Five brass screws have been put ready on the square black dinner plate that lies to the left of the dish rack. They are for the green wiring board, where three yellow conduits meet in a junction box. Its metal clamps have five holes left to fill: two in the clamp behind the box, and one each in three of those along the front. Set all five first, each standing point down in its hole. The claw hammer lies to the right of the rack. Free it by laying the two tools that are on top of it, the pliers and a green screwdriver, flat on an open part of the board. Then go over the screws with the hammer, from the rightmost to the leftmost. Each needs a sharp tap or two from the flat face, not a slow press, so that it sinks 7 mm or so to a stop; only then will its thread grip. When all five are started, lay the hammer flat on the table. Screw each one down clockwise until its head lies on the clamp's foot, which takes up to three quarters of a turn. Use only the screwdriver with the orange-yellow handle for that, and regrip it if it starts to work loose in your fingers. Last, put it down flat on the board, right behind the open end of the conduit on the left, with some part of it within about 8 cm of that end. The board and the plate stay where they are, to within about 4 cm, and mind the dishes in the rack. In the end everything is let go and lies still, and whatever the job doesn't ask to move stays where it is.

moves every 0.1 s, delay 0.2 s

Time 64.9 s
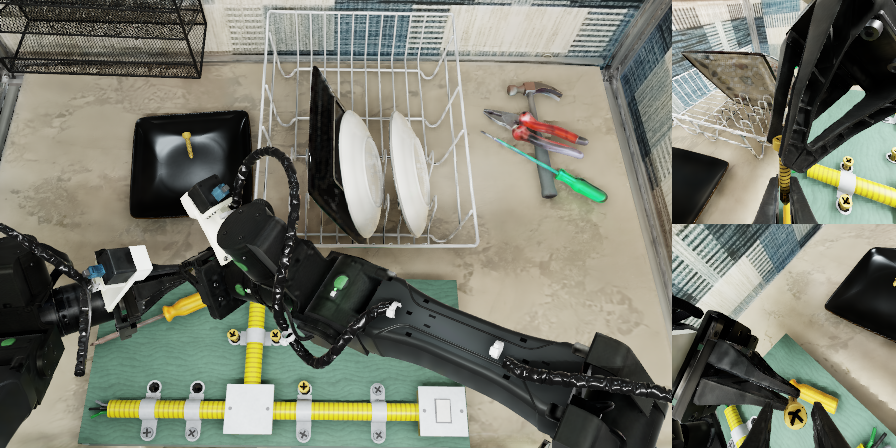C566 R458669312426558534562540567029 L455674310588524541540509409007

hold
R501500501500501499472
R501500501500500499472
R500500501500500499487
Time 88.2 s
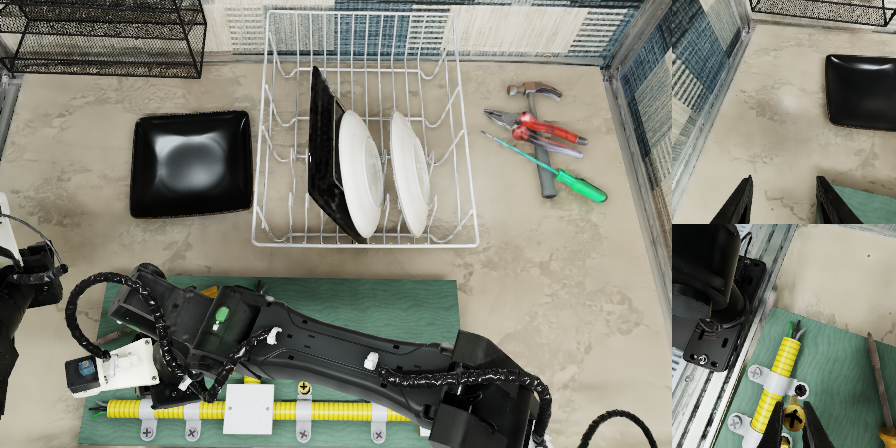C566 R441689279442579482470499595015 L404676319483564575598501521043

R497519507501503497490 L501500498
R498520506501502496490
R498518505501502497490
R499513504
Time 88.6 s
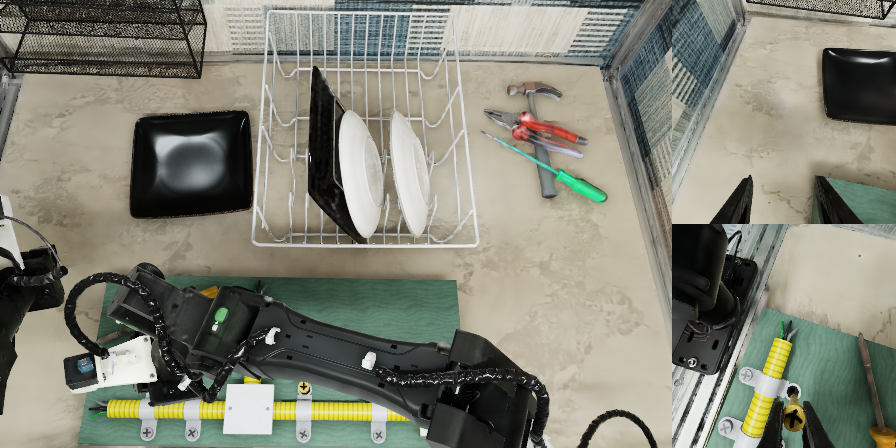C566 R441690280441579485471497596015 L404677318485566574598500520043

R499505503
hold
hold
hold
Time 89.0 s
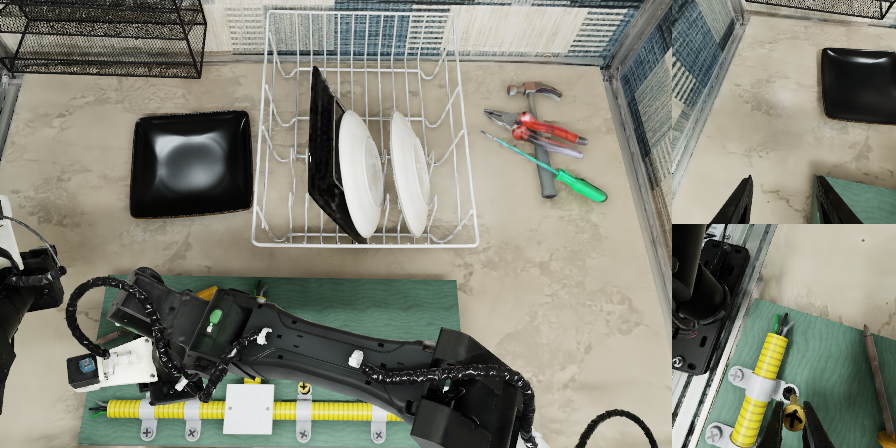C566 R440694281443581486472497596015 L404677318486566573598499520043

hold
R501497499497500500490
R502496499495500499490
R502498498495499499490
R501500497495499499490
R500501495496498499490
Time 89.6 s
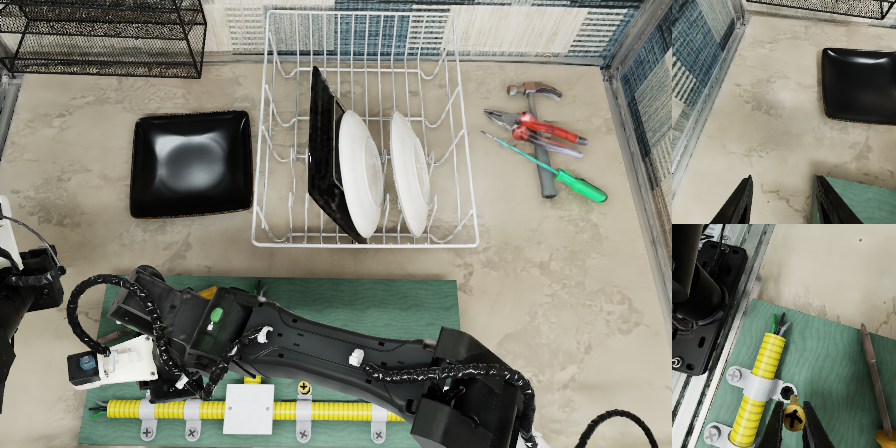C566 R441693282443581486473498596015 L404677318485566573598499520043

R500500494496498499490
R500498494497498499490
R500496495497498500490
R500496495497498500490
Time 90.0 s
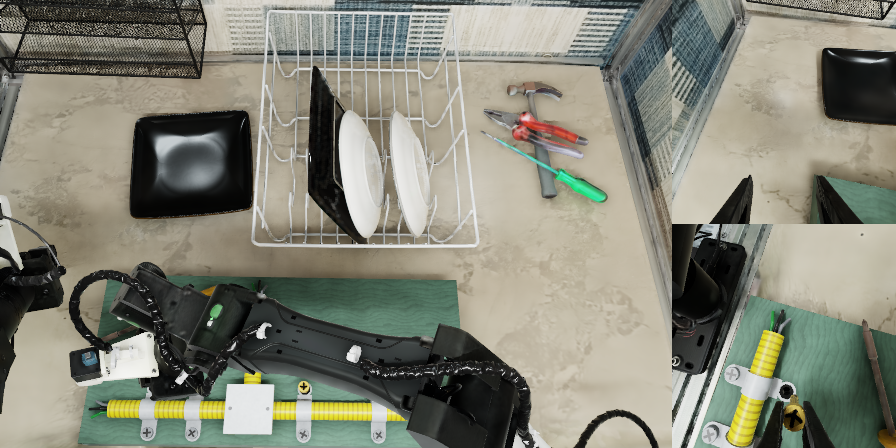C566 R441695282444581485473500596015 L404677318485566573598499520043

R500496495497498500490
R500497496
R500499497
R501501498
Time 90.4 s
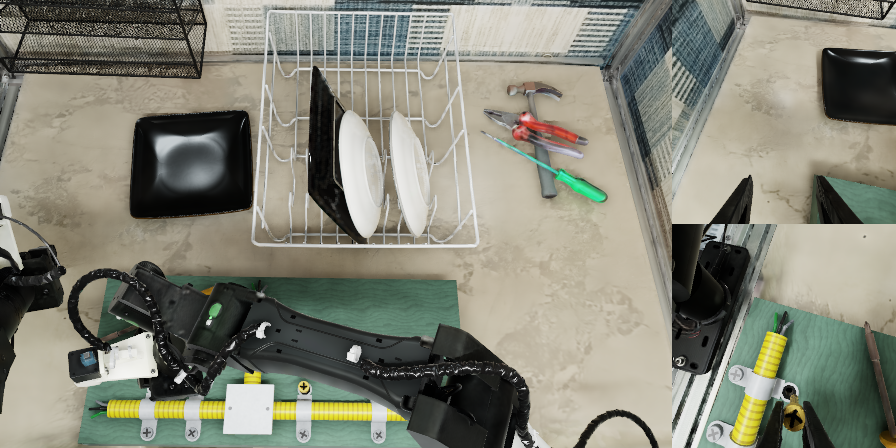C566 R441693281444581482472502596015 L404677318485566573598499520043

hold
hold
hold
hold
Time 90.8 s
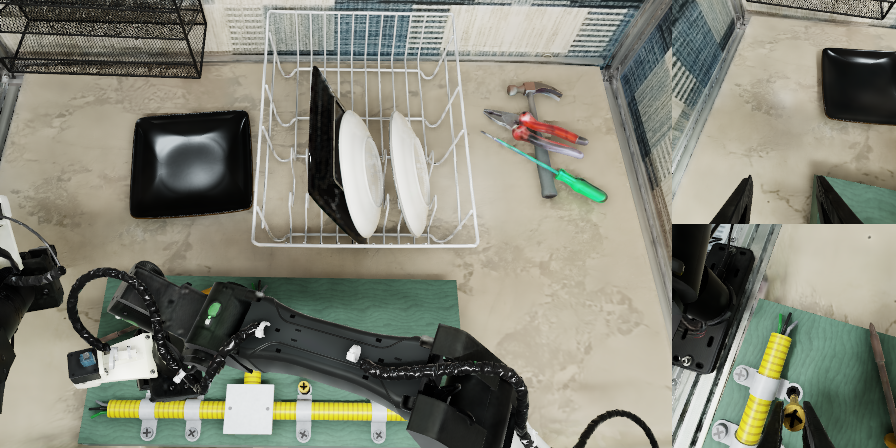C566 R441694280444581481472503596015 L404677318485566574598499520043

R500504500
R500507501500500499490
R500510500
R500513500500500498490
R500514500500500498490
R500514500500500497490
R500514500
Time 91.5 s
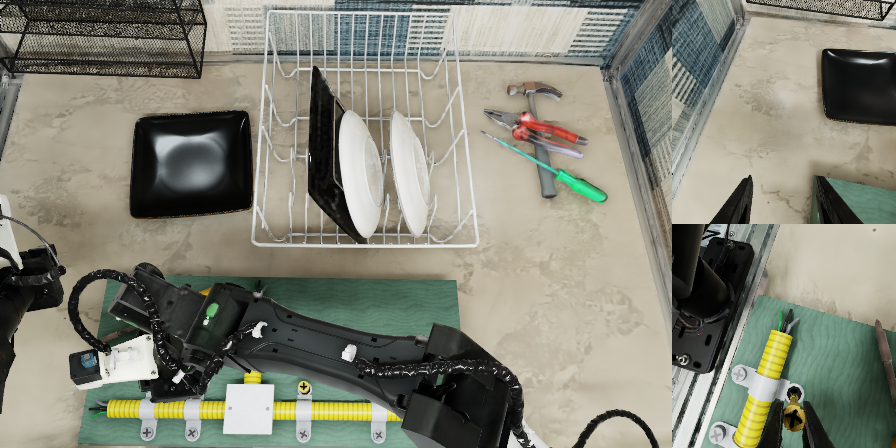C566 R441697280446582481472504596015 L404677318485566574598499520043

R501514500500500498490
R501513500500500498490
R502515500499500497490
R502514499499500497490
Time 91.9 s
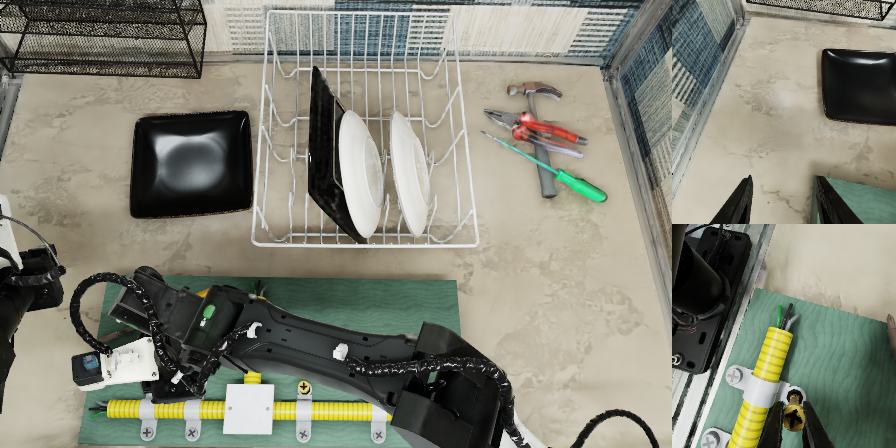C566 R441699280447582480472505596015 L404677318485566574598499520043

R503511499500500497490
R503506499
R503504499
R503504499
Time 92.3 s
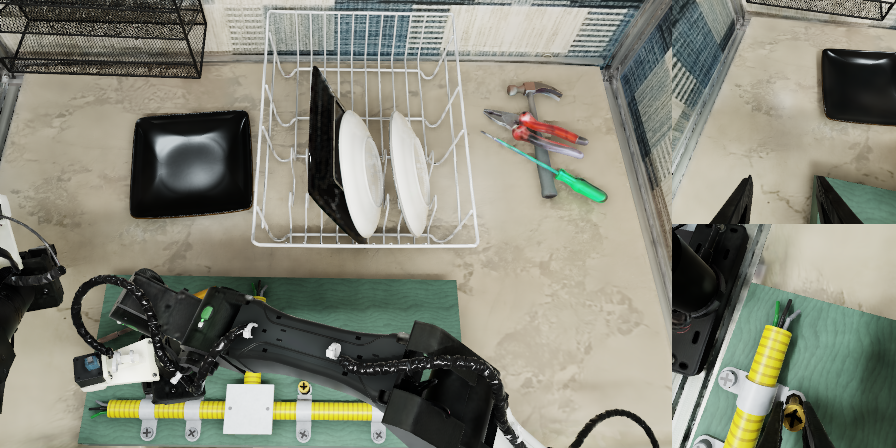C566 R440702280448583480472506596015 L404677318485566574598499520043

R503504499
R503504499
R503504499
R503504499
R503503500
R503504500
R504503500
R503503500
R503503500500501498514
R503503500500501498507
R503503501500501498505
hold
R497499500
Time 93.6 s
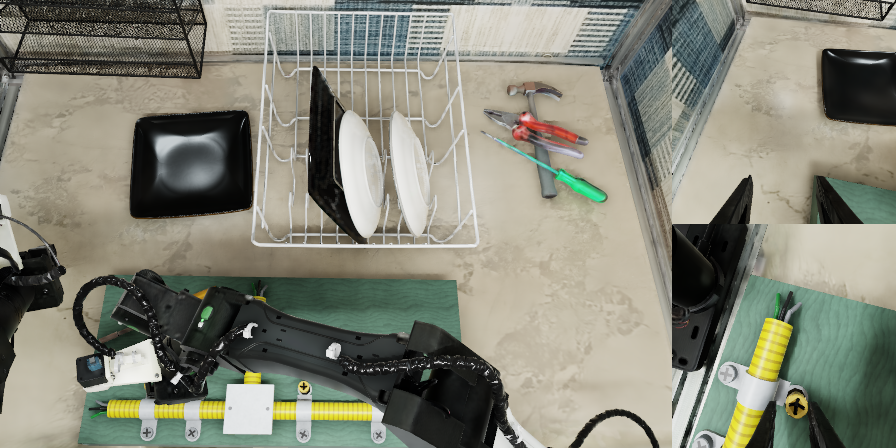C566 R442703280451585480473507596021 L404677318485566574598499520043

R496498500
R496498500
R495497501
R496497501
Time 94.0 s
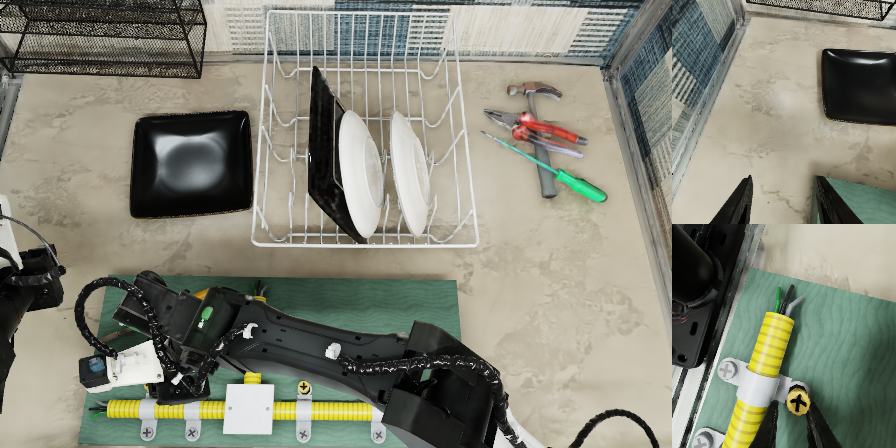C566 R442703280451585480473507596021 L404677318485566574598499520043

R497498500
R498498500
hold
hold
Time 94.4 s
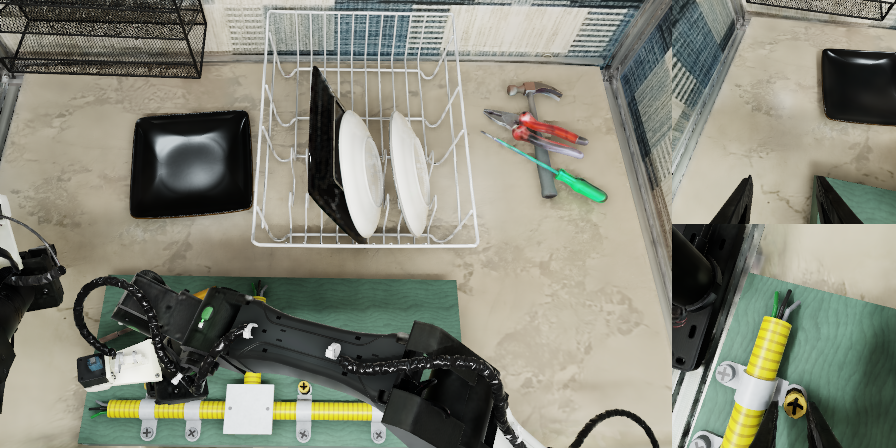C566 R442703281450584481473506596021 L404677318485566574598499520043

hold
R500491499
R500482499
R500473499
R500465499
R514468509500501499500
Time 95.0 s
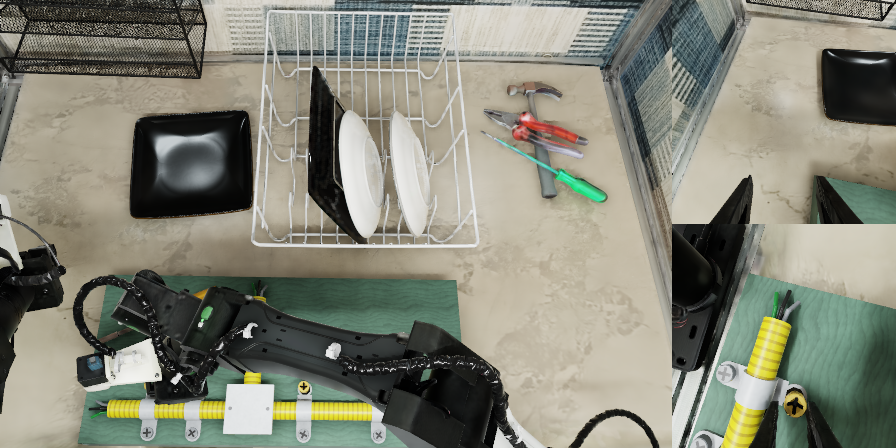C566 R441700281450584481473506596021 L404677318485566574598499520043

R531474518500502496500
R555473531500503492500
R572465542501505491500
R583458543502504491505
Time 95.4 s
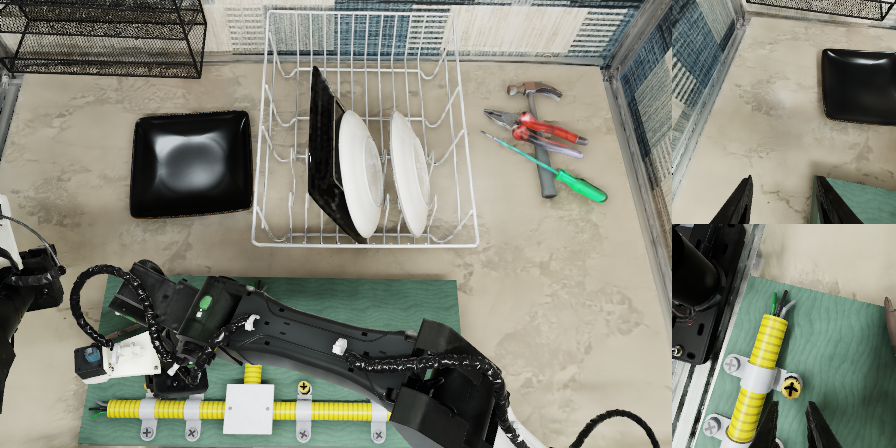C566 R447699285454587481476509597021 L404677318485566574598499520043

R587457538502503491505
R590460528502502491505
R592465522501502490500
R595467517501502489500
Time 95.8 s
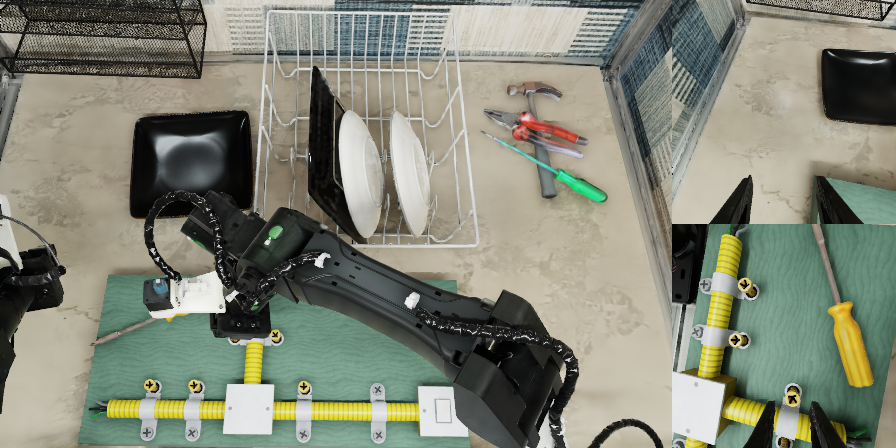C566 R471688302459590486487510599026 L404677318485566574598499520043

R595466516502503490500
R596468513502504490505
R597469510502504490500
R597472510503505489500
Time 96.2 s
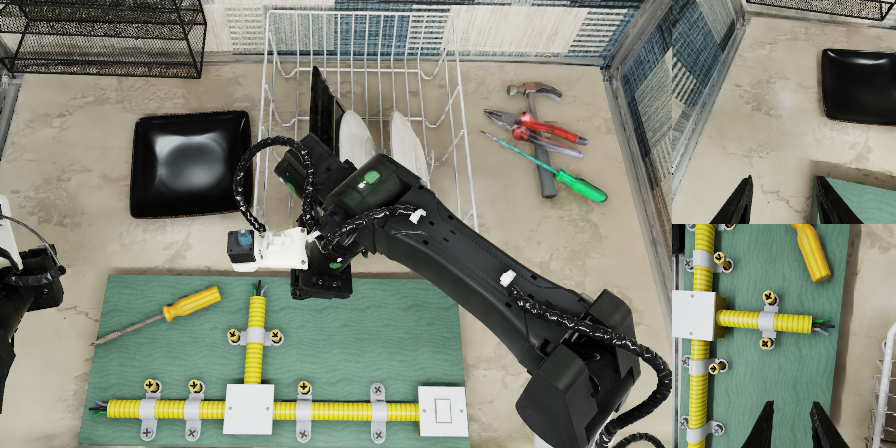C566 R498679312464593490497510599029 L404677318485566574598499520043

R597476509503505488500
R596482512502506487500
R594485515502506486500
R589491523501506485506
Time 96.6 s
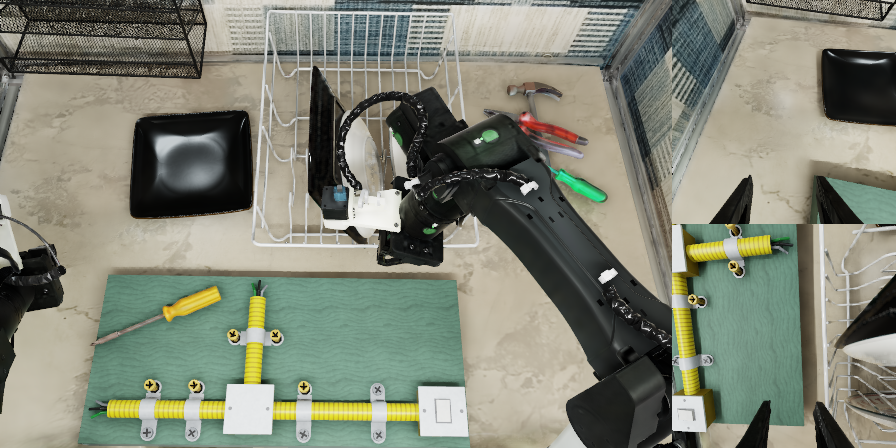C566 R527672321470595498511506599032 L404677318485566574598499520043

R585493531502505484506
R580504537500505483505
R578515539497505482500
R576523539496505482500
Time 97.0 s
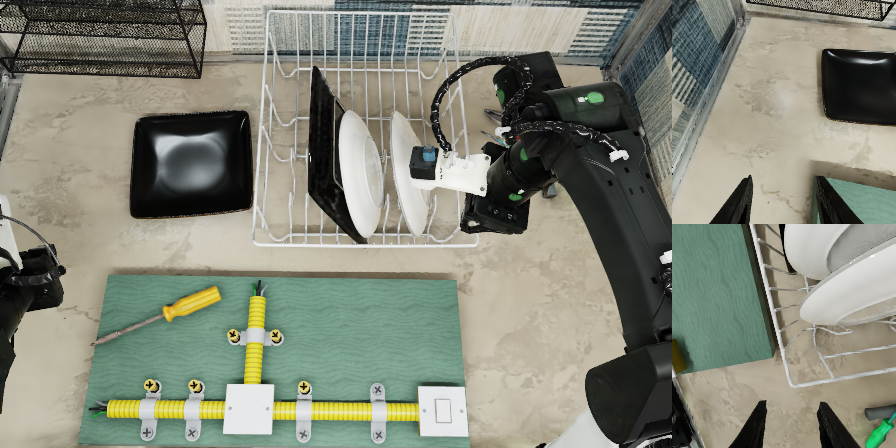C566 R554671334481598506525499597038 L404677318485566574598499520043

R575525539496504482500
R575530535496504482500
R575533534495504483500
R574538530495504483505
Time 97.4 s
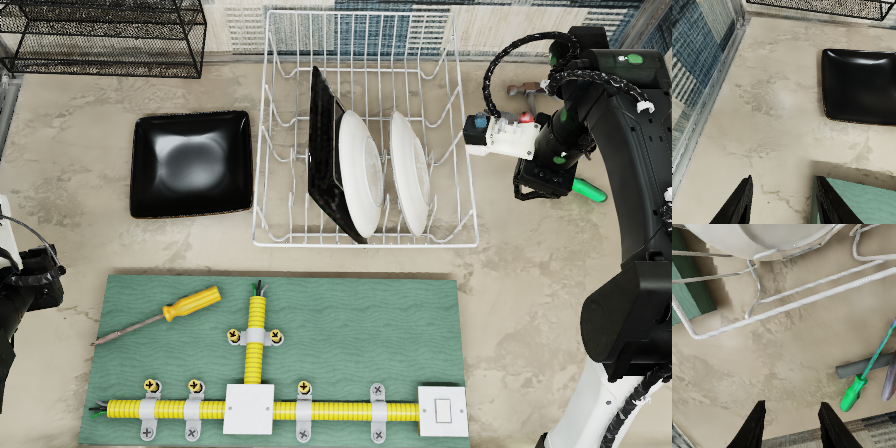C566 R579683352498600504536497593039 L404677318485566574598499520043

R574540530495504483505
R565535522495503485500
R556529519495502486500
R536513507496500490500
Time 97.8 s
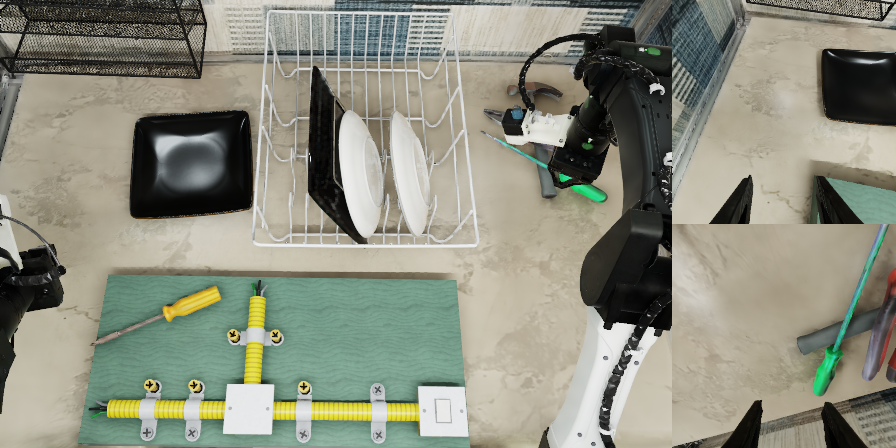C566 R598696363510600501543495590043 L404677318485566574598499520043

R519501498496498493500
R507493489495497496500
R504491490496497497500
R503491490496497497500
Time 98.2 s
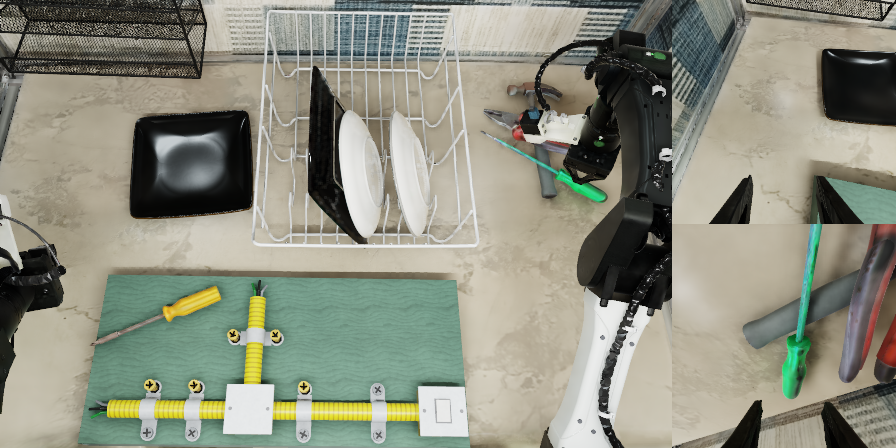C566 R606702367515599500544493589043 L404677318485566574598499520043

R503491490496497497500
R503491492497498498500
R501491494
R501493497
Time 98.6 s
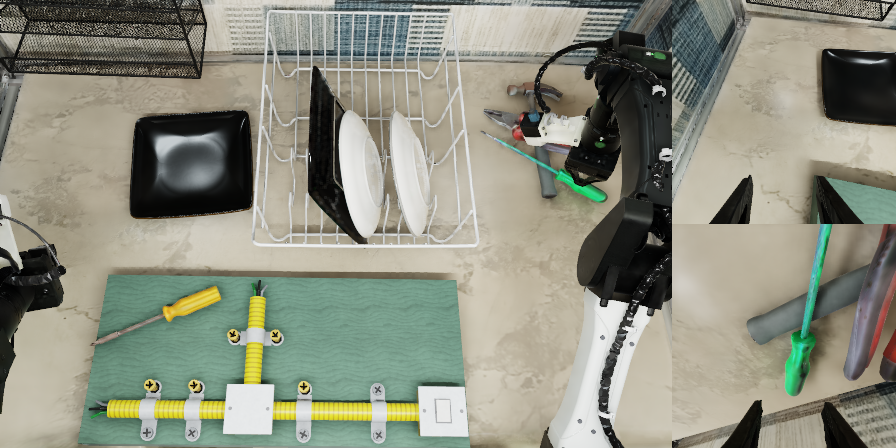C566 R607701365517598498542495590043 L404677318485566574598499520043

R500496498
R500496499
R500496501
R500497501
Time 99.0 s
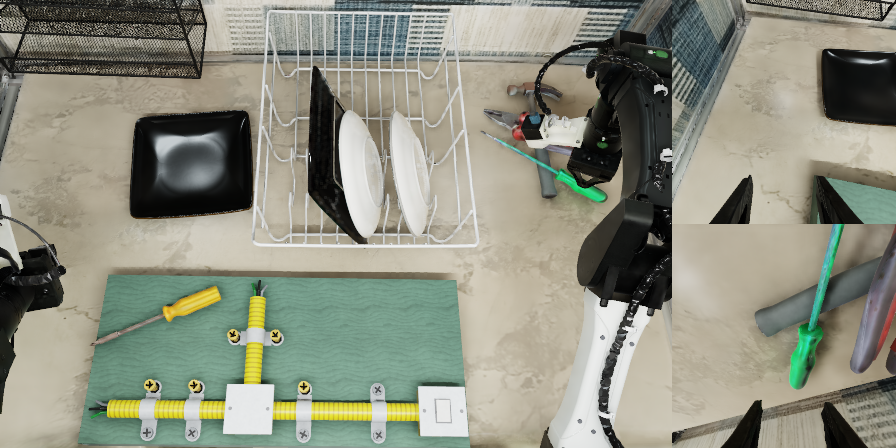C566 R607701364518598496542496591043 L404677318485566574598499520043

R500497501
R500497501
R500497501
R500497501
R500498501
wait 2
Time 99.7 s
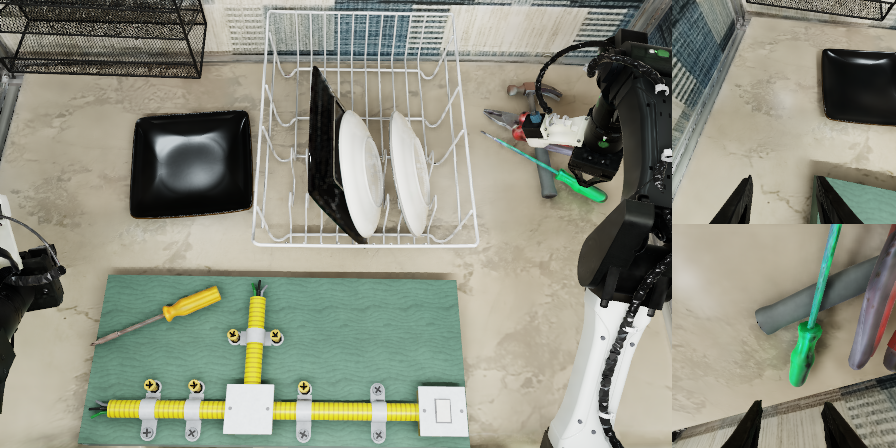C566 R607700364518598497542495591043 L404677318485566574598499520043

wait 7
R504509501499502500500
R508517502499503500500
R511525503499505500500
R513532503499506500500
R511535502498505500500
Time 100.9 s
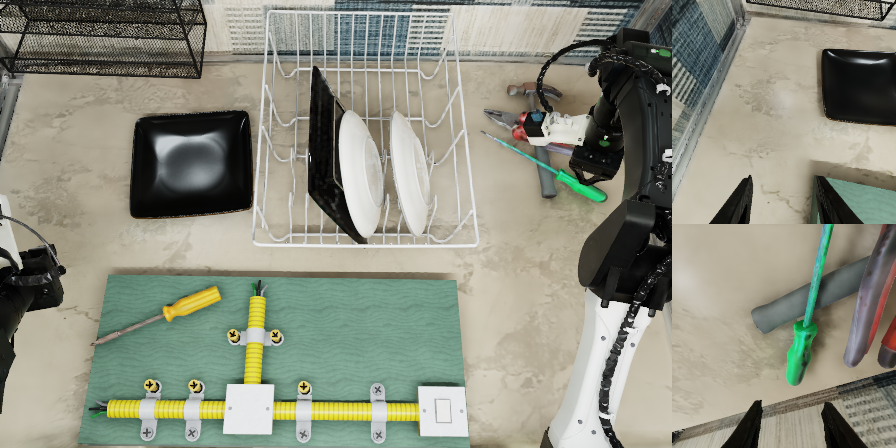C566 R608700365518598499543493590043 L404677318485566574598499520043

R507536502498503500500
R504535502
R503534502
R503530503
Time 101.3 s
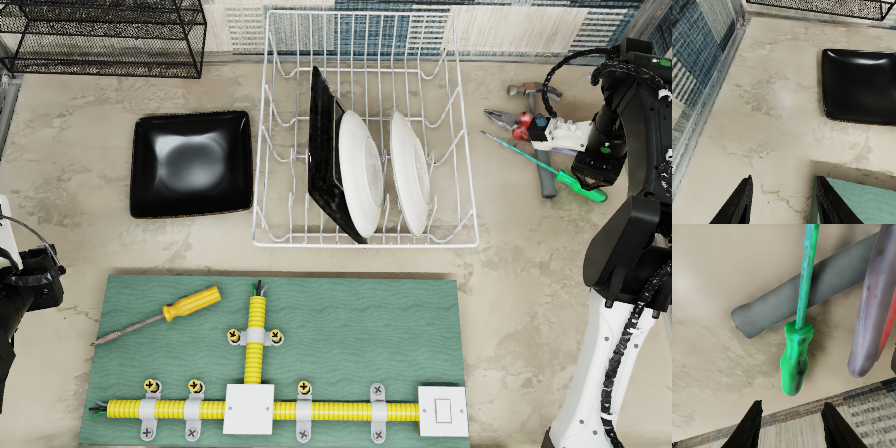C566 R610707365518598497546494589043 L404677318485566574598499520043

R504528504
R503524502
R503520500
R502516500
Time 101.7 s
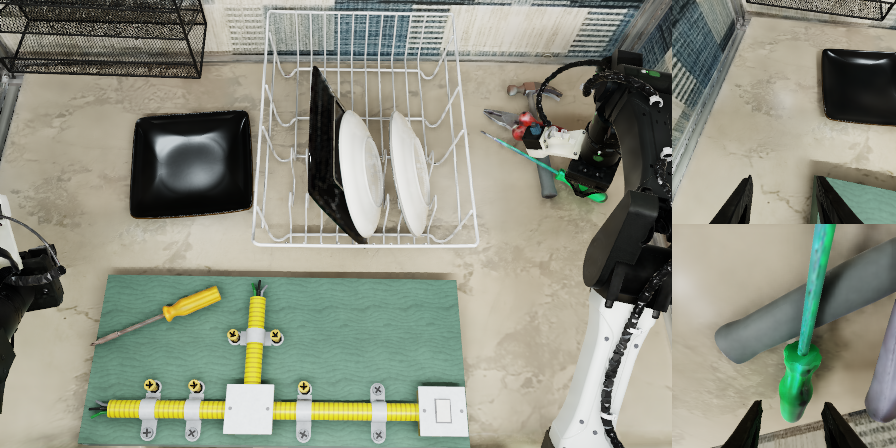C566 R611712366518598498546493589043 L404677318485566574598499520043

R502514499
R502513498497502501500
R502513498497502501500
R502513498497502501500
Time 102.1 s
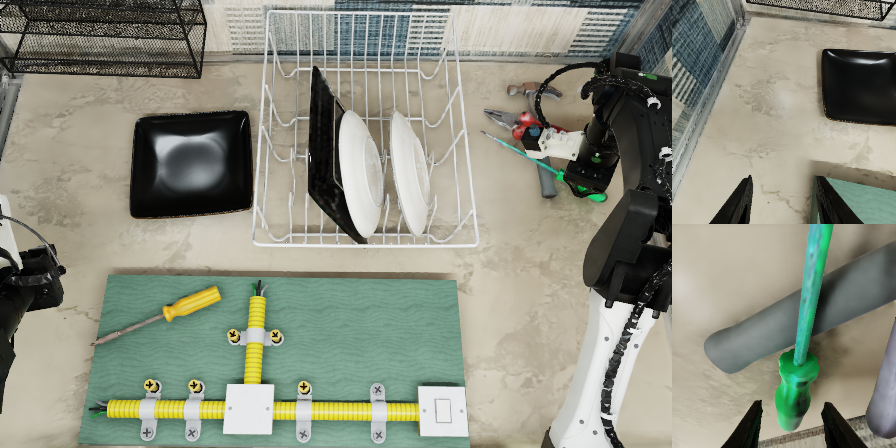C566 R611713366518598499546493589043 L404677318485566574598499520043

R501511498
R500505498
hold
R499497500
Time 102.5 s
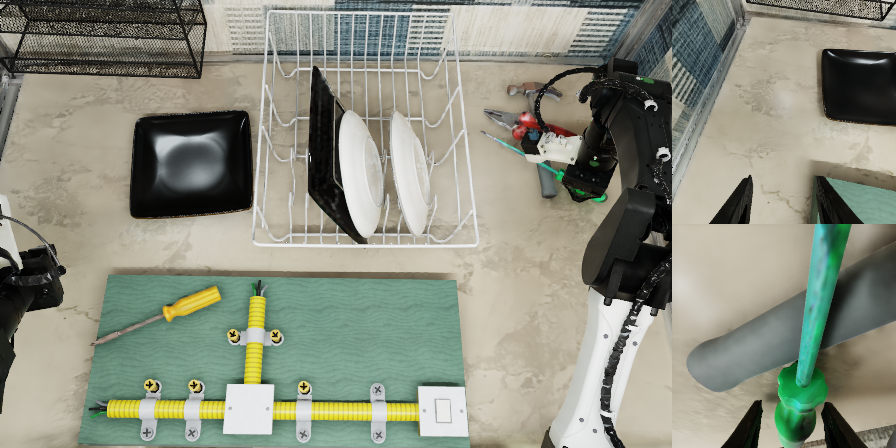C566 R611717365517598496547495588043 L404677318485566574598499520043

R499498500
R499499500
hold
hold
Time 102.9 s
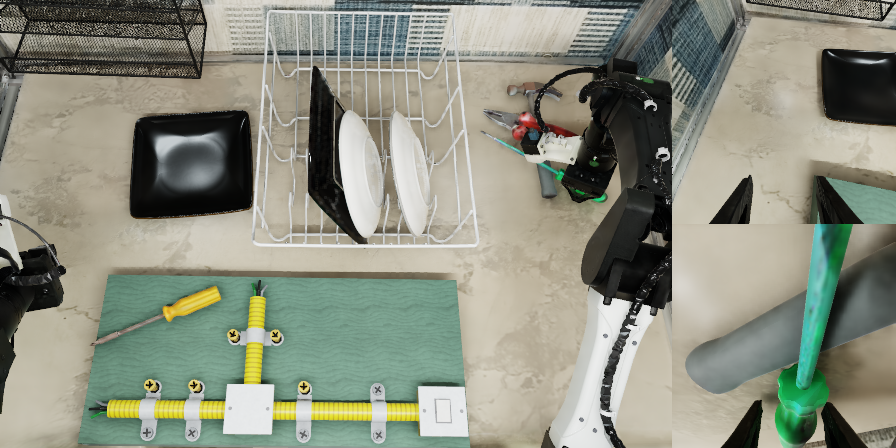C566 R611716365517598496547496588043 L404677318485566574598499520043

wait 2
R500499501500499500460
R500499501500499500460
R500499500500499500477
R500500500500499500477
R500501500500499500477
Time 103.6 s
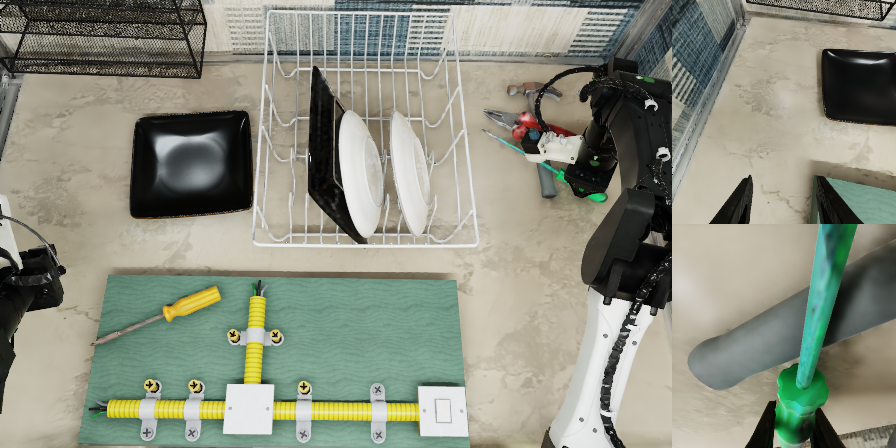C566 R611716366518598496547495588024 L404677318485566574598499520043

hold
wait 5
R500494500
R499488500
R499478500
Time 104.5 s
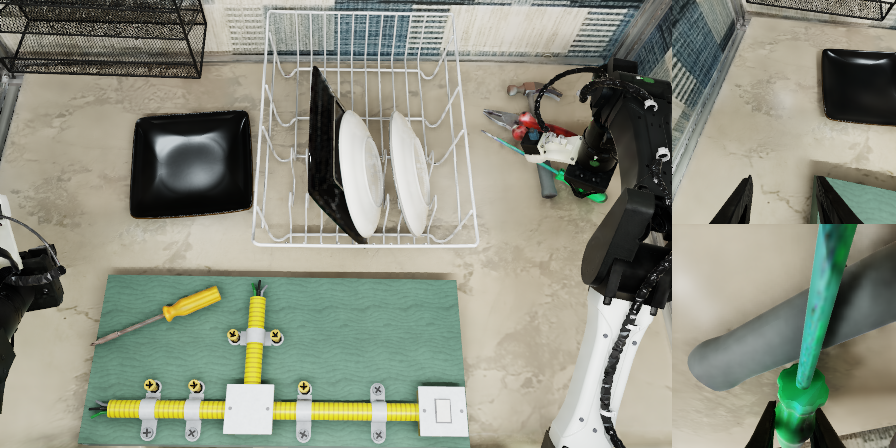C566 R611716366518598496547495588024 L404677318485566574598499520043

R498468501
R497458499
R494456494
R490454477496502495490
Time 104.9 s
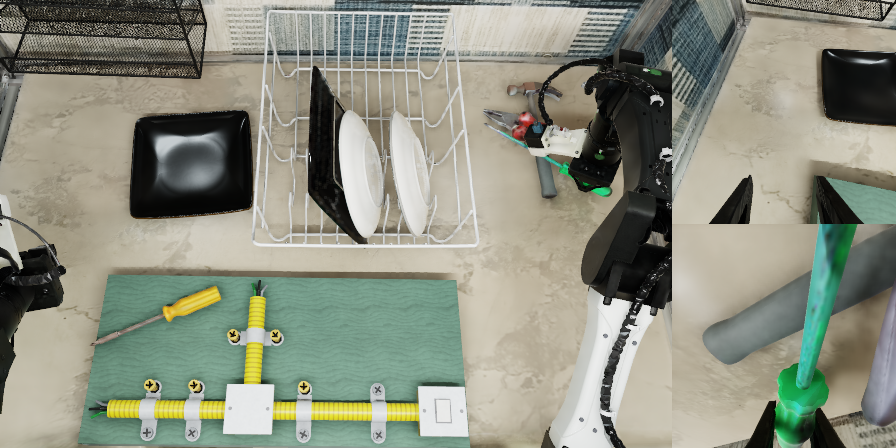C566 R612705368519598500547491588024 L404677318485566574598499520043

R487453462494504489490
R485446446493506482490
R483426446499506476490
R486419444505505474490
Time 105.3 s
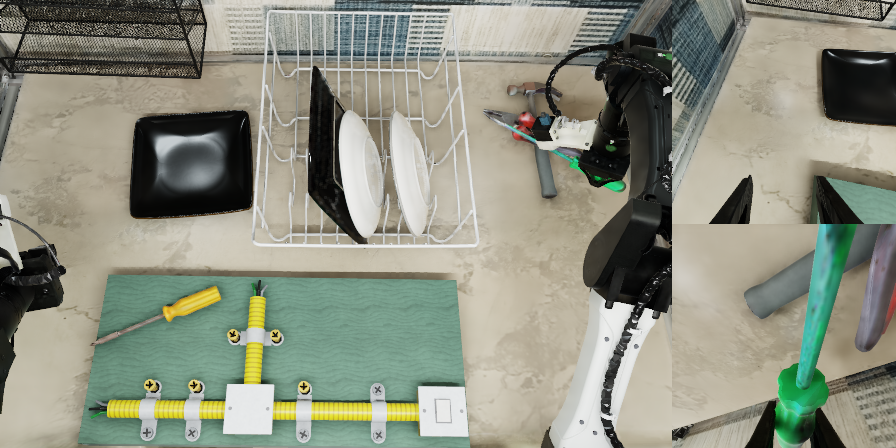C566 R608696355527596490547496588024 L404677318485566574598499520043

R490425439506504474490
R493440431504502475490
R493451431503500476490
R485465431501493480490
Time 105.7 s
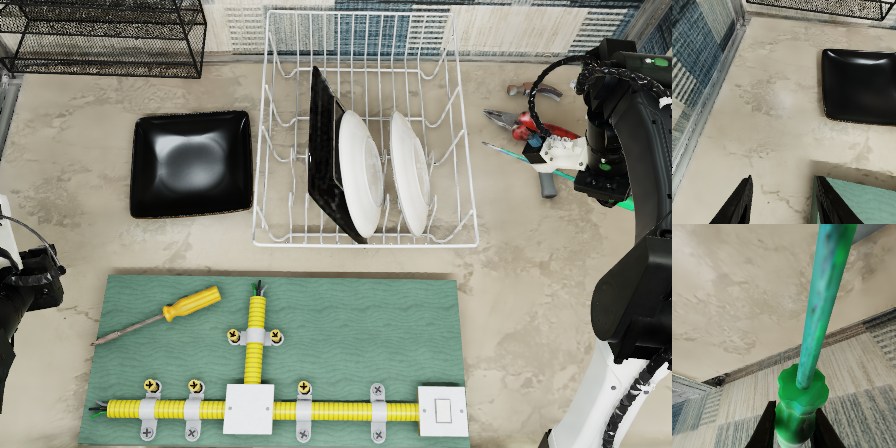C566 R603677338545589492545486588024 L404677318485566574598499520043

R477473433500487485490
R459489449497481494490
R445501466495477503490
R434514483493478508490
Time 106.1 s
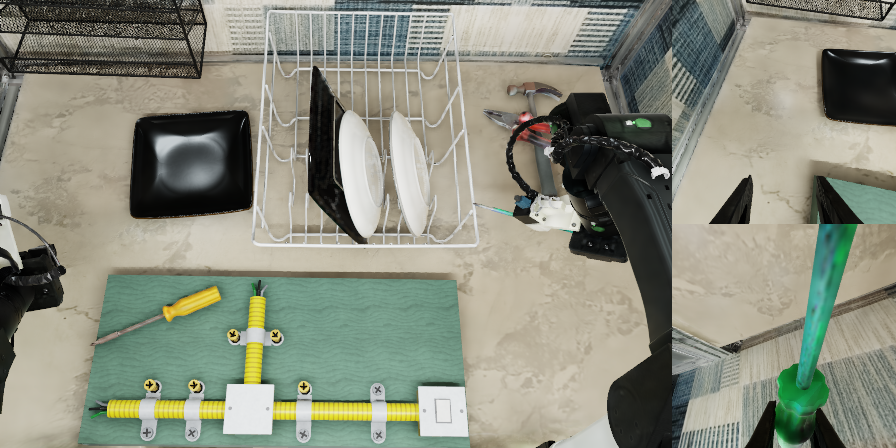C566 R592669315557582499526483595024 L404677318485566574598499520043

R428524488491481512490
R426527486493487512490
R425531483494491511490
R427535476495496510490
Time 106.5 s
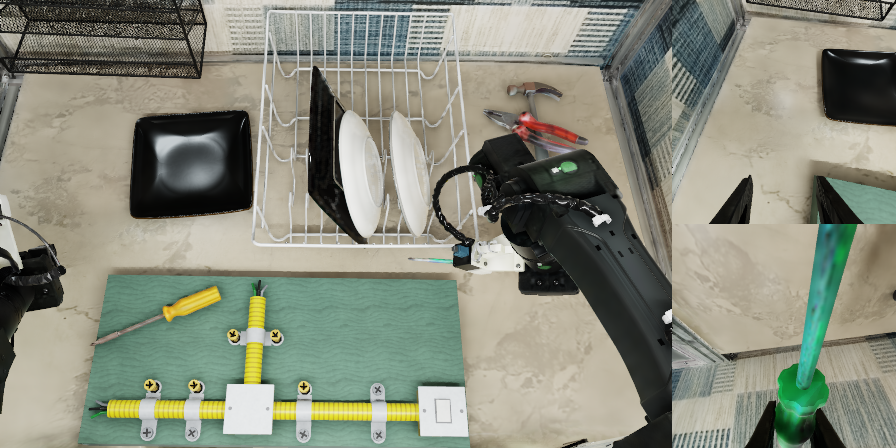C566 R568676311548588506503492600024 L404677318485566574598499520043

R429536471496499509490
R434535464498502507490
R437535459500504505490
R447536459501506503490
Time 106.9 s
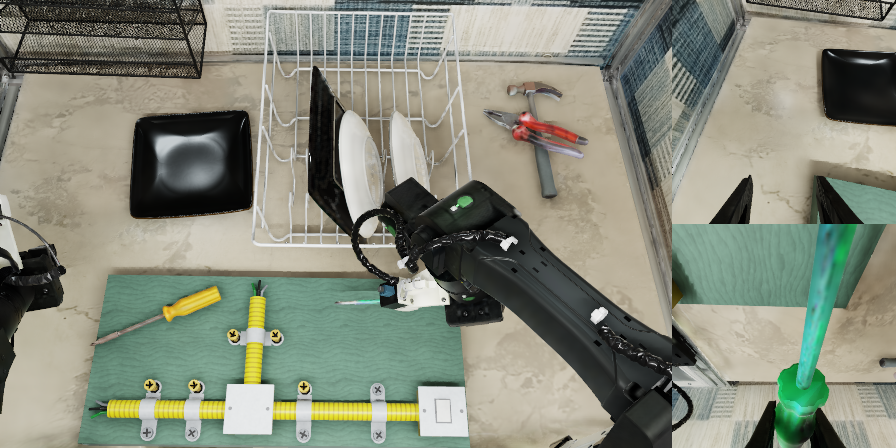C566 R546687302541591505493497600024 L404677318485566574598499520043

R455537462502508502490
R473536476502509501490
R486535488502508501490
R495529496502507501490
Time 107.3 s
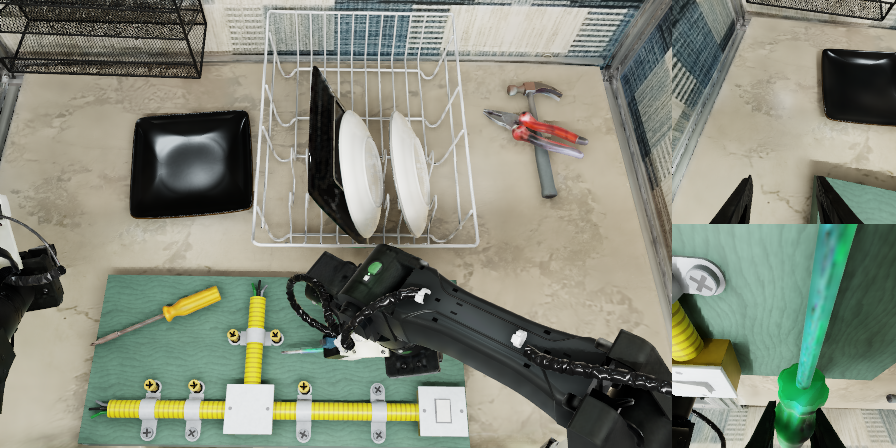C566 R533697291540592506493497600024 L404677318485566574598499520043

R497523499501506501490
R497513500501504501490
R498509500501503500490
R501506499500503499490
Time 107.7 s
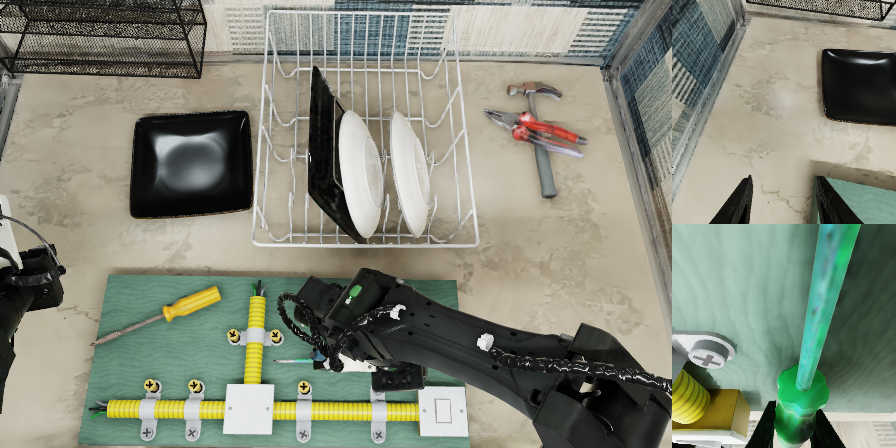C566 R531704290538592505496496600024 L404677318485566574598499520043

R502504498500503498490
R503503498499503498490
R503503497499503498490
R503503498499503498490
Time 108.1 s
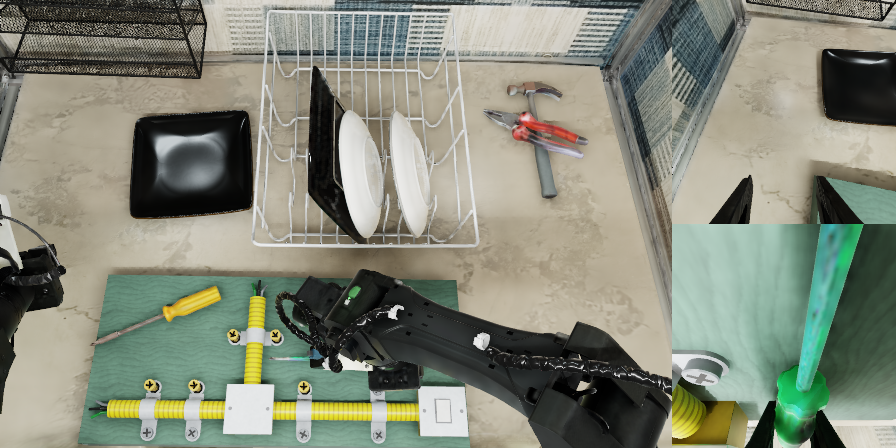C566 R531705290537593506497495600024 L404677318485566574598499520043

R504502498500502498490
R504501499
R504501499
R504501499
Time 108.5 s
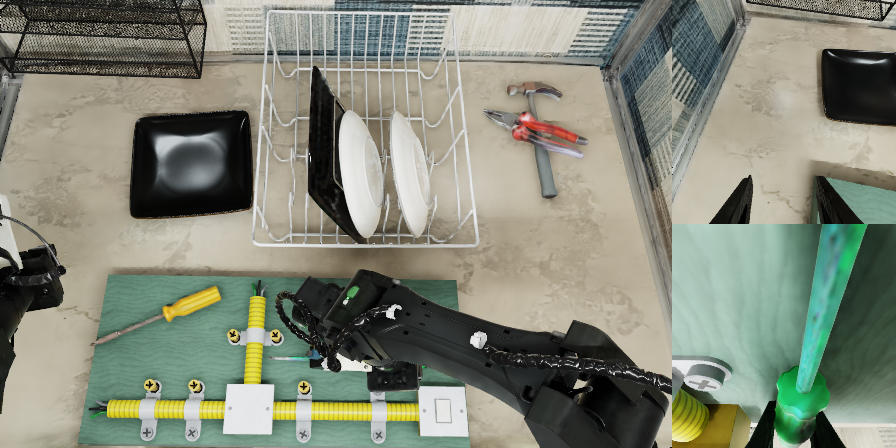C566 R531705290537593504499496600024 L404677318485566574598499520043

R503501499
R503500500
R503500500
R503501499
R503501500
R503500499
R503500500
R503500500499499498514
R503500500
R503498499499499498514
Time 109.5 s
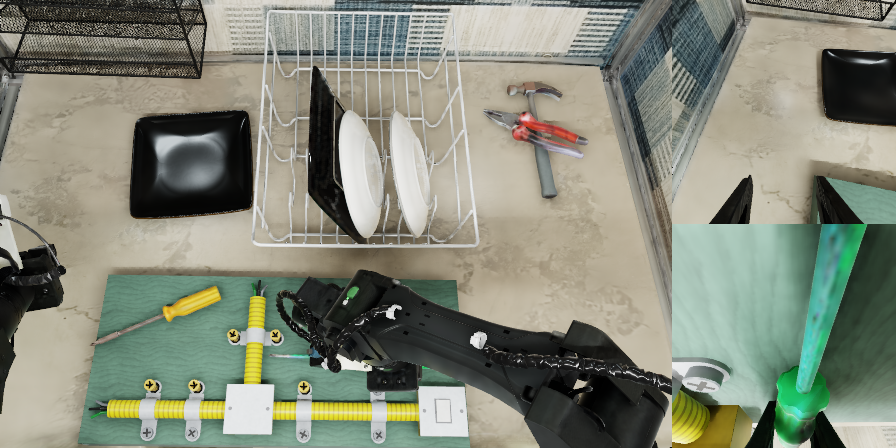C566 R531705290539592505500495600030 L404677318485566574598499520043

R500500500
R500500500500500500500
hold
hold
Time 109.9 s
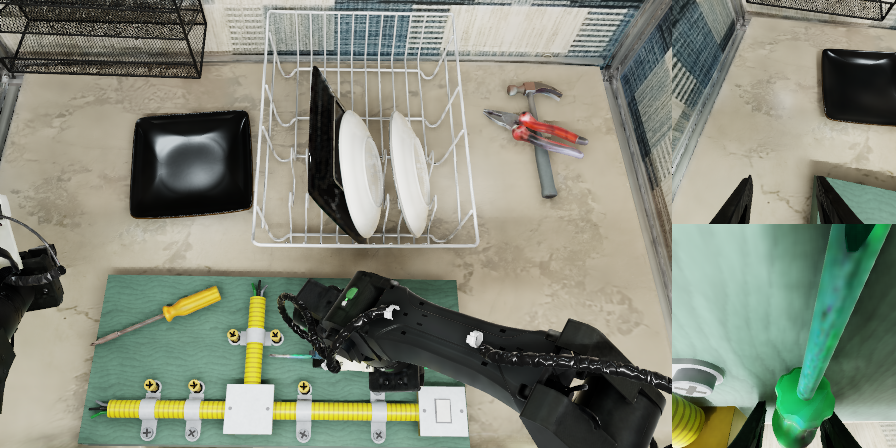C566 R532706290540592505499495600038 L404677318485566574598499520043

R499494500
R499488499
R498477499
R494467500
R489460502501500504500
R488457502502501505500
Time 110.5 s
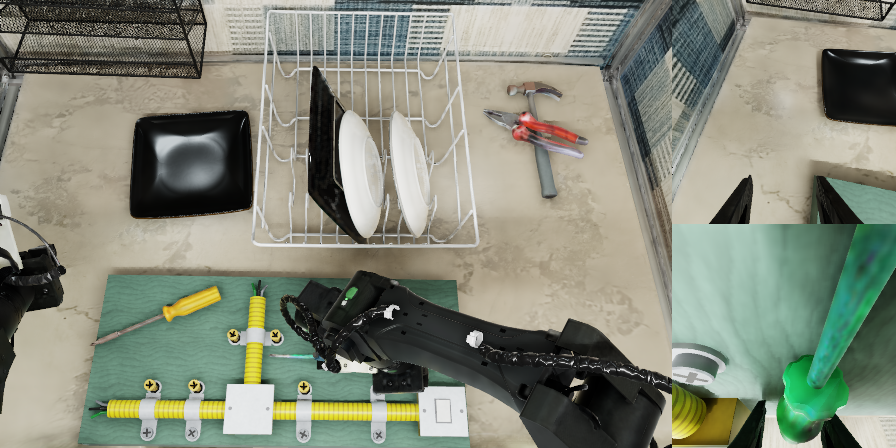C566 R533702290544590504499496600038 L404677318485566574598499520043

R503463509501503507500
R517468518500505510500
R537469532501508514505
R550469542501509518505
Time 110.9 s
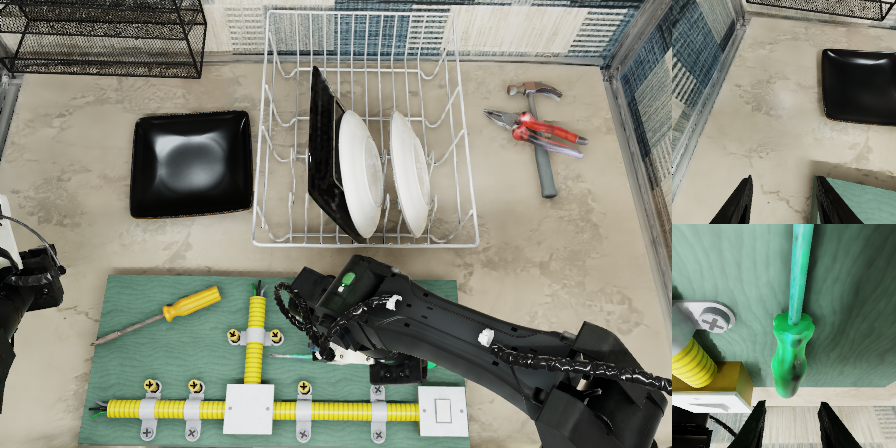C566 R537694294542591502504496600039 L404677318485566574598499520043

R557470543502507519506
R557473542504504520500
R555477544508501520505
R553478549511500519500
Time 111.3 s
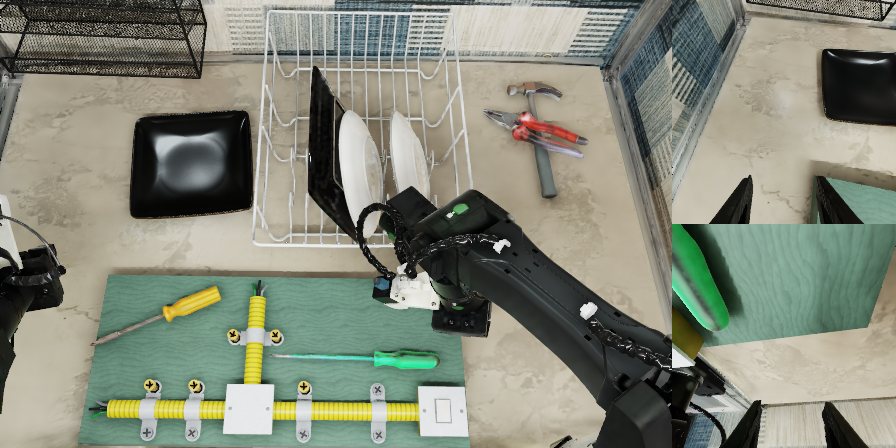C566 R557688305532595495522498598046 L404677318485566574598499520043

R549479559515500518506
R545479570518500518500
R539486581518500517505
R534492587518500516500
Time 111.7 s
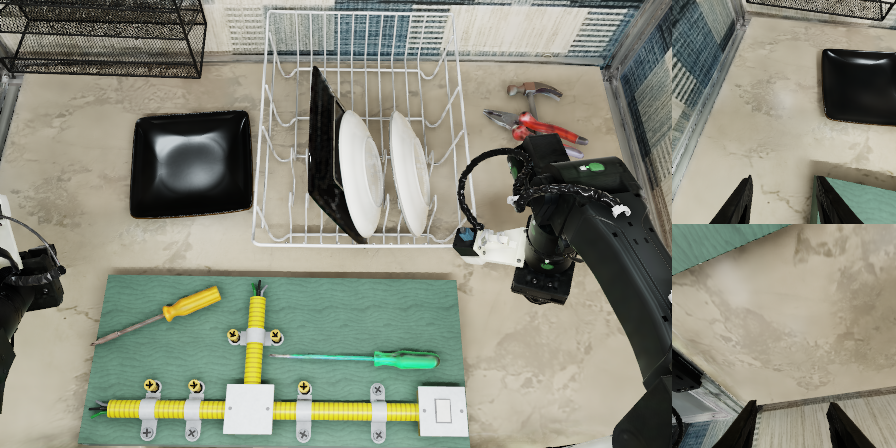C566 R582685319518598497535497593053 L404677318485566574598499520043

R527496592519500516505
R524496595521501516500
R521497597523502517505
R519498597524503517500
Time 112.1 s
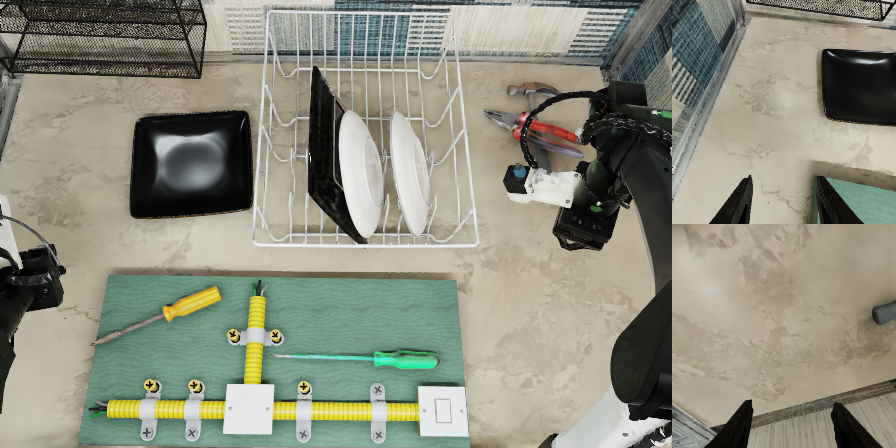C566 R593690340507600503542495591058 L404677318485566574598499520043

R517501596524503517505
R516502595525503517500
R512500583524503516500
R508496569522503515500
